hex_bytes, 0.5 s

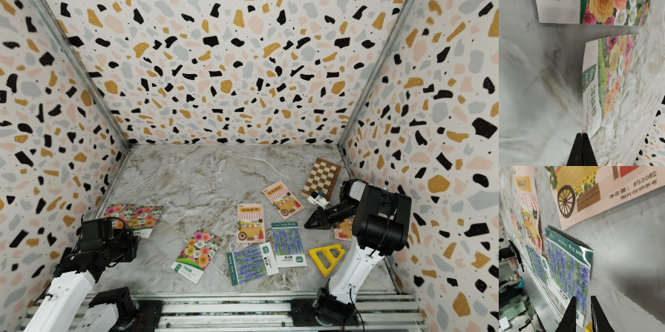R 240 758 331, -73 68 -10, 67 74 10, 15. L -386 727 267, 3 82 57, -1 -57 82, 1. Camera 797, 1 77 64, 100 -1 0

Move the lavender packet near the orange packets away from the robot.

80783782A7F98047F9D657FD6CB9338047FF7FFD59
